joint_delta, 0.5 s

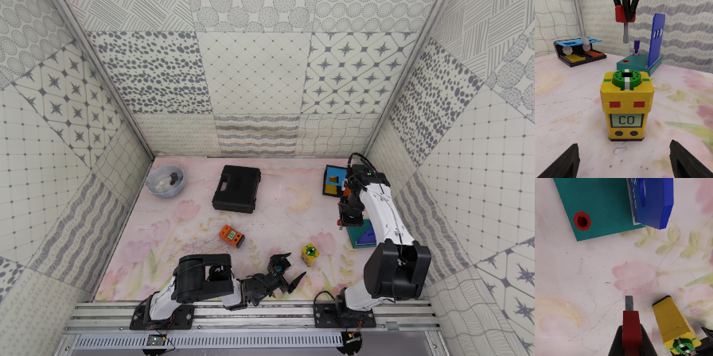R joints -5 88 80 -81 0 92, 266 -327 159, 0 0 -100, -99 13 0, 11. L joints -80 126 39 79 -24 -2, 150 -148 56, 56 -82 -13, -83 -56 -1, 81. Camera -106 -40 878, 63 -1 -78, -1 -100 1

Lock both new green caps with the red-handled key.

R522484489495500399489 L517547577486518506494
